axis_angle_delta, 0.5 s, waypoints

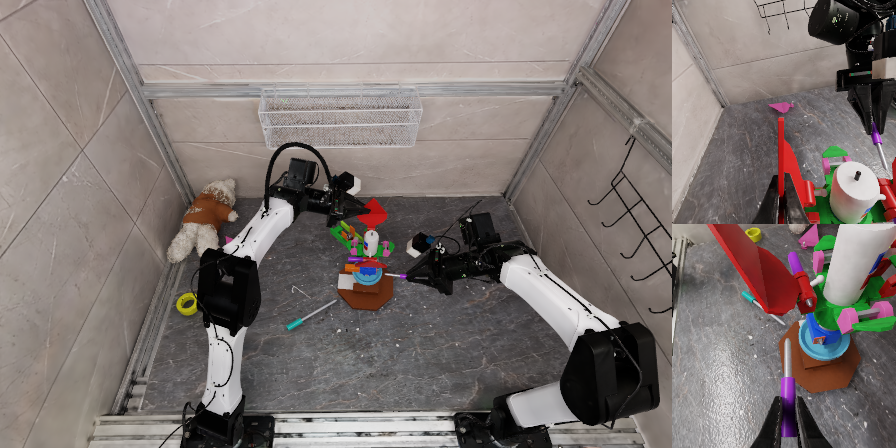R 301 -122 191, 17 77 -61, 96 -27 -7, 10. L 445 -10 273, -4 -97 -23, -98 8 -17, 2. Camera -122 67 897, 64 -1 -77, -1 -100 0

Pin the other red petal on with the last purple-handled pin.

right position: 4.5 -4.9 -0.8; rotation: 0.69 0.34 0.64 6.8; gripper: 0.0
left position: 0.0 0.0 0.0; rotation: 0.99 0.16 0.00 0.1; gripper: 0.0
